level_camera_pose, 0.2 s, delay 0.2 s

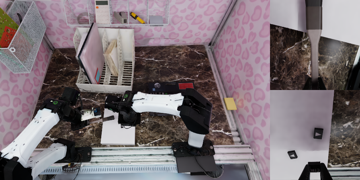R -45 794 261, -4 100 -3, 100 4 -2, 16. L -256 784 263, 28 96 5, 23 -1 -97, 10. Camera 875, -2 87 50, 100 2 0
R489699315496600497600504498016 L436696316528596505523499403010

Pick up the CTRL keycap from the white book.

R487687322470595493594531515009 L439696317528596506524499403000
